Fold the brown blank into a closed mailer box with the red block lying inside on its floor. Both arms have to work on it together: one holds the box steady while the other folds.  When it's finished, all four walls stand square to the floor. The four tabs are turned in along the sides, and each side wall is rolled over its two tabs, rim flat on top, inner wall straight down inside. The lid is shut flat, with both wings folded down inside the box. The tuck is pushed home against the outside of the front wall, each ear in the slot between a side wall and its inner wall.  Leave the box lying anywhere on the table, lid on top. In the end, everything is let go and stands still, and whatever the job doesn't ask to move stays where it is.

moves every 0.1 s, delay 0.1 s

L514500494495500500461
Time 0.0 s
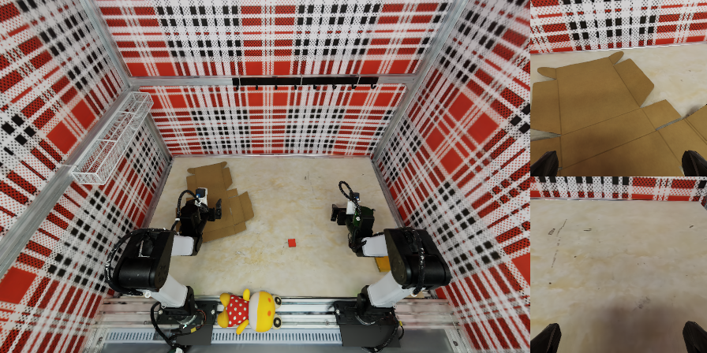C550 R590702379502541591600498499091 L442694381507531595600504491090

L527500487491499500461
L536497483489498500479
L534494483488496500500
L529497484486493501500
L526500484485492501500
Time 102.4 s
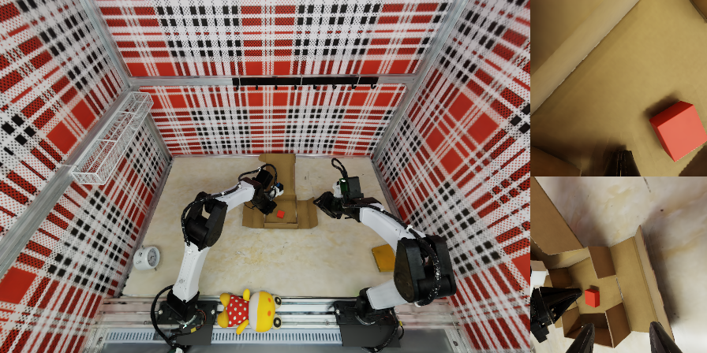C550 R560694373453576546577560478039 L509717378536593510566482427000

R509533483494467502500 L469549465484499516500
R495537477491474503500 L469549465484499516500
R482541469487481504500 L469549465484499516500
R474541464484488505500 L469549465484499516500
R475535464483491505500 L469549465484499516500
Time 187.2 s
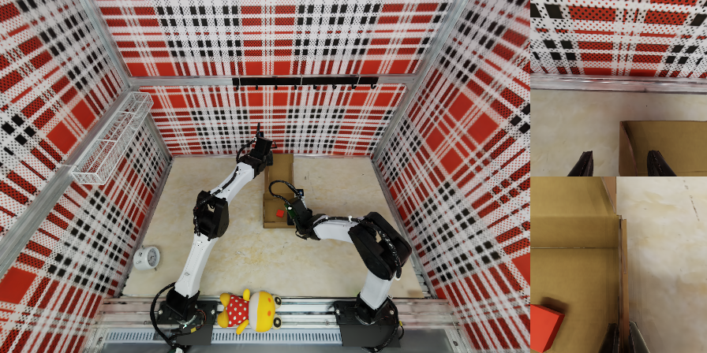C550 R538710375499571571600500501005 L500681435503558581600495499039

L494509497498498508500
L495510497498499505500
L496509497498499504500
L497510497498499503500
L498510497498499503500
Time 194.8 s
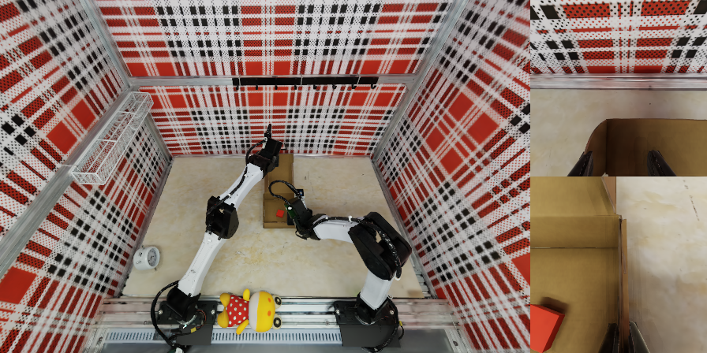C550 R538710375499571571600500501005 L504686434496561579600505502039

L499489501
L499485502503500498500
L499488501503500499500
L500489501
L500489501
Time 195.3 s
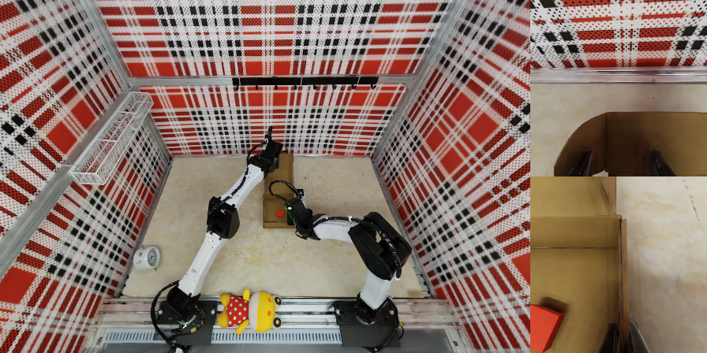C550 R538710375499571571600500501005 L504688434495562578600506502039

L500484502503500498500
L500484501503500498500
L500484501503500498500
L500488501
L500493501
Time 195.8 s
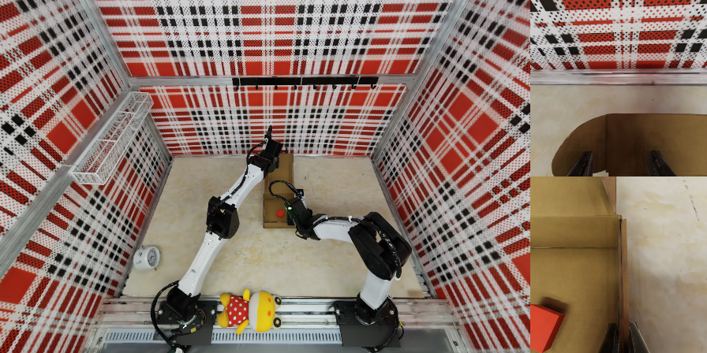C550 R538710375499571571600500501005 L504684434496560580600504502039

hold
L500506500
L500505500
L500505500
L500505500
L501505500
L501505500
L501501494499501501513
L500496488499500501513
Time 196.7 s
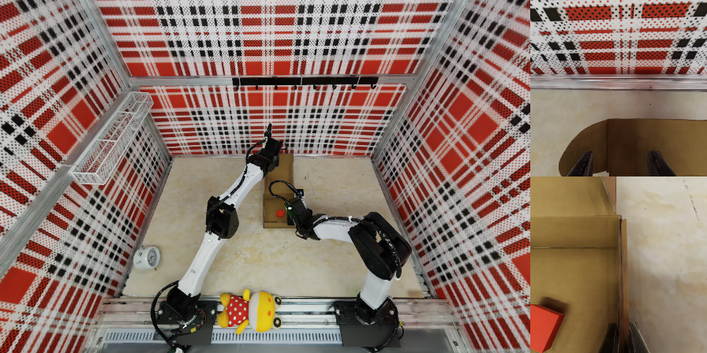C550 R538710375499571571600500501005 L504683434496559580600503502044

L500492482499500500507
L503477481
R498500497 L496472482504503490500
R496500494 L486476483504505483500
R492500487 L479484484503507478500
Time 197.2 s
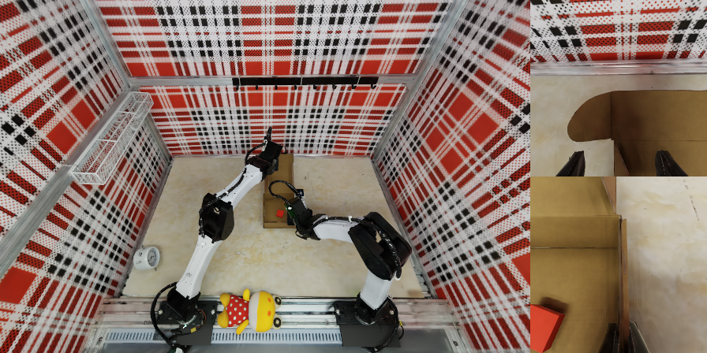C550 R538710375500571571600500501005 L502683424499564577600503499051

R487500480 L476484491504508473500
R490500483 L485485500505506478500
R492500482 L492487499504508479500
R494500483 L498489496504509480500
R493500481 L497493490502509482500
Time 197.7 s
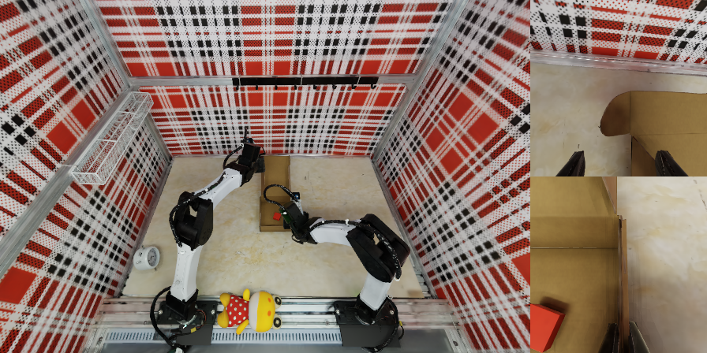C550 R533710370500570571600499501005 L492682420519561577597477494051

R495500485 L497491494502507486500
R498500488 L496487498503506487500
R500500491 L497488497503506488500
R500500491 L496493494502505489500
R500500491 L495493494502505490500
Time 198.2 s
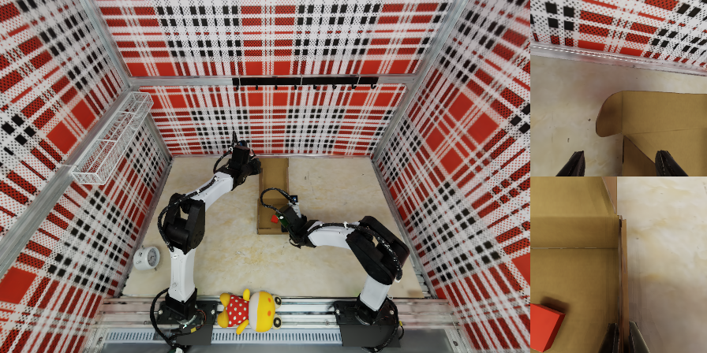C550 R531710368500570571600499501005 L489681419529558576593466490051

R499500491 L495492495502505490500
R499500491 L495492495502505490500
R499500491 L496492495502504491500
R500500492 L499492496502504493500
R500500492 L501492498502503495500
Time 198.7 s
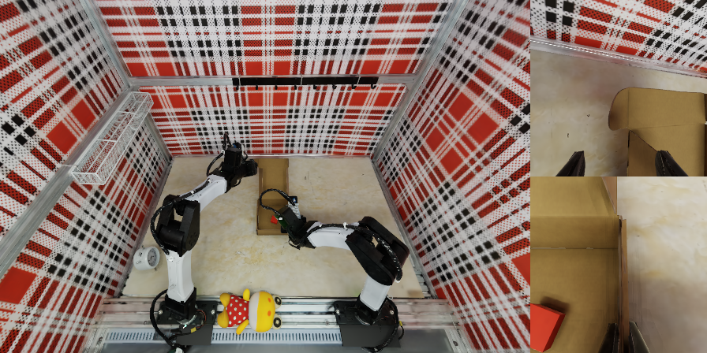C550 R531710367500570571600499500005 L486681417536556575590458488051

R500500493 L502493499502503496500
R500500493 L500494499502502497500
R501500495 L500494499501502497500
R501500497 L499495499501501498500
L499496499
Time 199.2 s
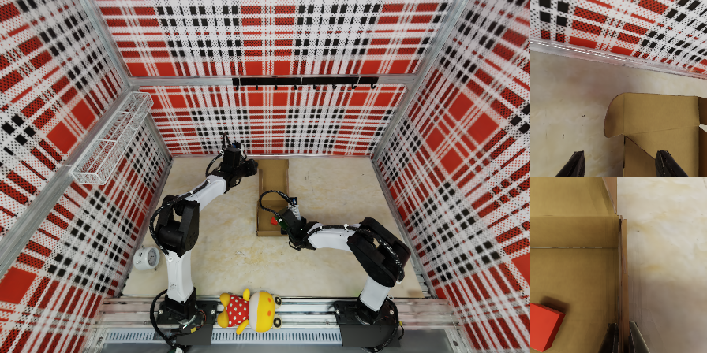C550 R531710365500570571600499501005 L487680417538554575589456487051

L499497499
hold
hold
hold
hold
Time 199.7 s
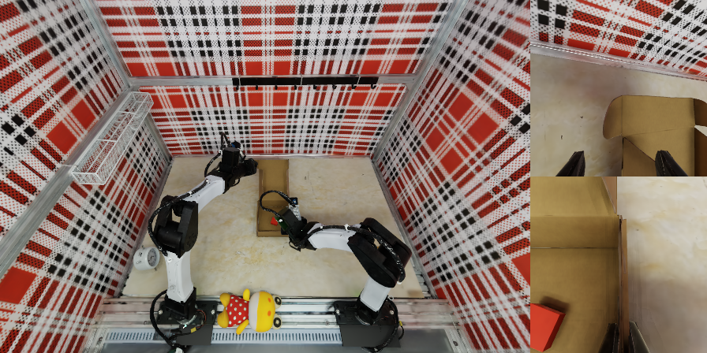C550 R531710365500571571600499501005 L487679417539553575588455486051

L502504504500500499500
L505507509
L507509513500501499500
L508513517499501499500
L510516519499502499500
L509520518
L508520515498501499500
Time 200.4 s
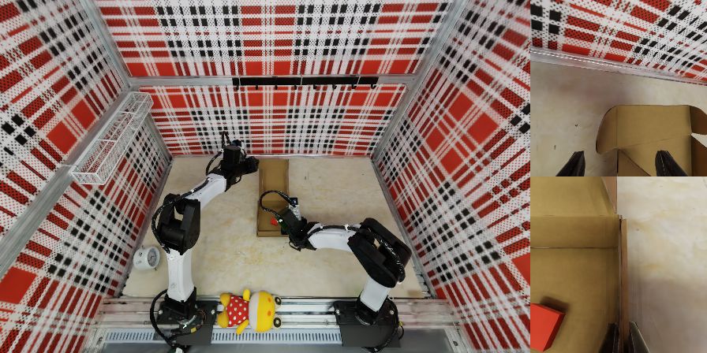C550 R531710365500571571600499501005 L489679421541551575587454484051

L506516512
L506513512
L506512513
L507514514499501499500
L507517514
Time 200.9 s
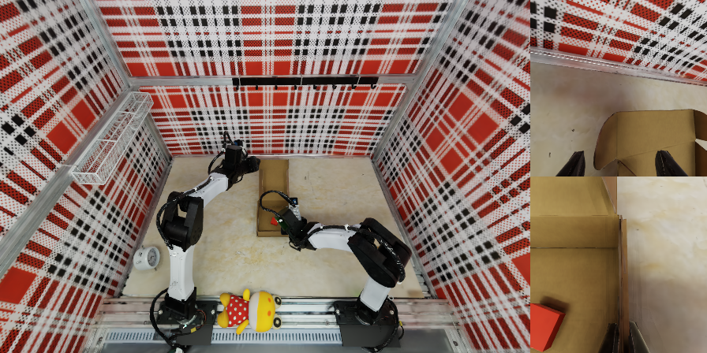C550 R531710365500571571600499501005 L490680423542551575587453484051

L506517510
L504515508
L503513507
L503512507
L503512507
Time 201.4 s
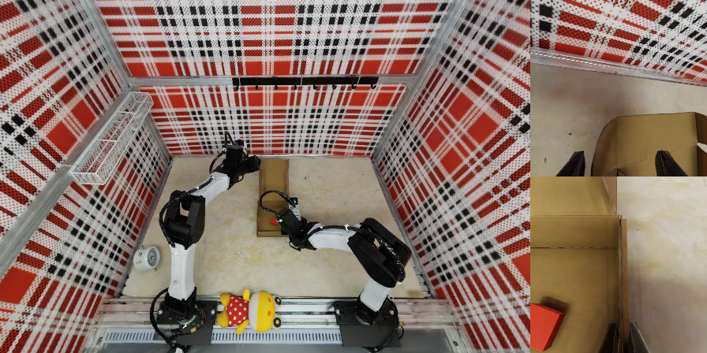C550 R531710365500571571600499501005 L491682425543551575586452483051

L502511505
L501508502
L501503501
hold
hold
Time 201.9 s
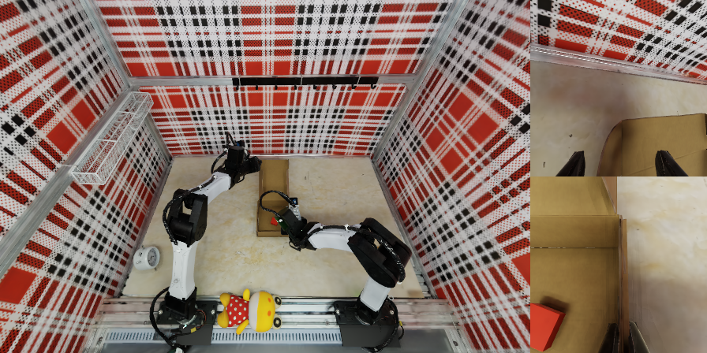C550 R531710365500571571600499501005 L491684426543552574586452484051

hold
L500502499
L500502499
L500502499
L500502499
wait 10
L500502499499500500469
L500502499499500500469
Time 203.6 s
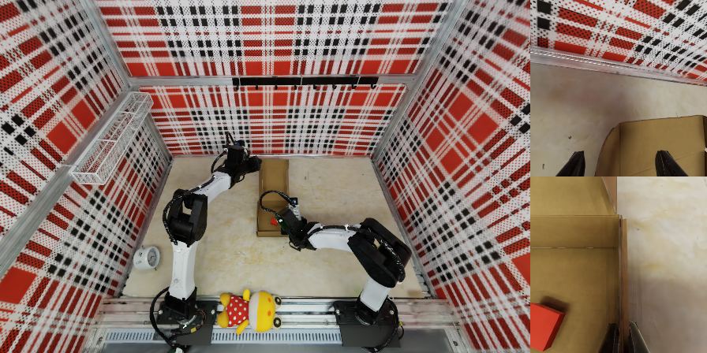C550 R531710365500571571600500501005 L491684426543552574586452484037

L500502499499500500482
hold
hold
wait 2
L500502499500499503500
L500502499501498506500
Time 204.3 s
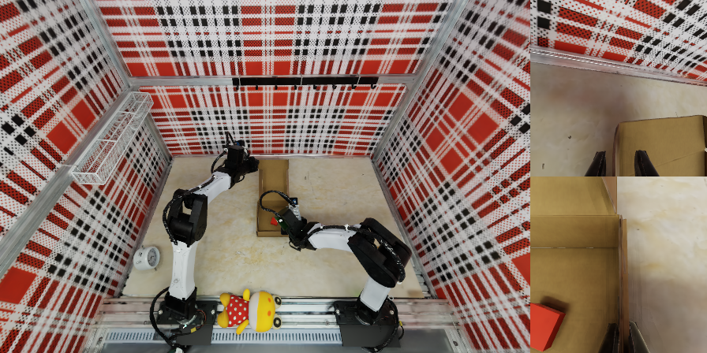C550 R531710365500571571600500501005 L491684426543552574586452484020

L501501499501496511500
L501500500501494516500
L504497500501493520500
L504493501502493523500
L501493502502492525500
